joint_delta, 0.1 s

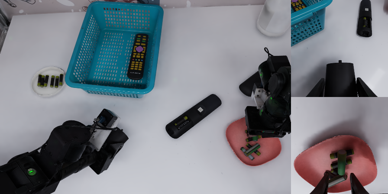R joints 3 96 61 -59 1 5, 261 -292 49, -8 0 -100, -6 -100 0, 34. L joints -42 61 23 -3 -2 -2, 223 102 83, 56 -48 -68, -65 -76 1, 49. Camera 10 -15 724, 47 4 -88, 3 -100 -3

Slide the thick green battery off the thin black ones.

R494489500534506506501 L500500500500500500497
